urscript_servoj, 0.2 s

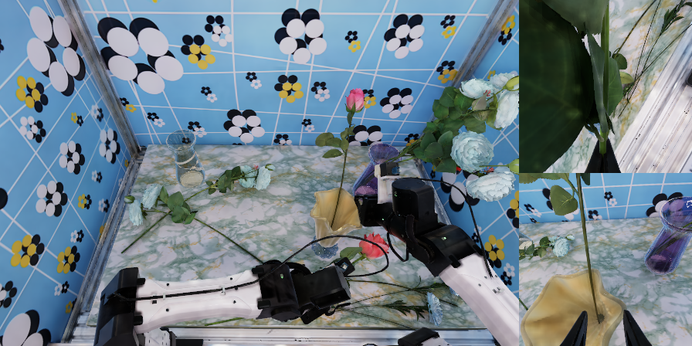R joints 23 60 60 -33 6 15, 319 -197 271, 81 21 -55, 14 -98 -17, 33. L joints -79 90 78 -50 -19 -13, 125 -58 184, 40 -37 -84, -84 -51 -18, 1. Camera -114 67 888, 64 0 -77, 1 -100 0
servoj([0.3965, 1.0528, 1.0421, -0.5751, 0.1055, 0.2676]) # right
rq_move(163) # right
servoj([-1.3807, 1.5689, 1.3607, -0.8711, -0.3327, -0.2206]) # left
rq_move(251) # left

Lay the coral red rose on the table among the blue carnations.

servoj([0.3868, 1.0930, 1.0422, -0.3472, 0.0716, 0.2232]) # right
rq_move(162) # right
servoj([-1.3942, 1.9304, 1.6869, -1.0514, -0.4155, -0.2052]) # left
rq_move(255) # left
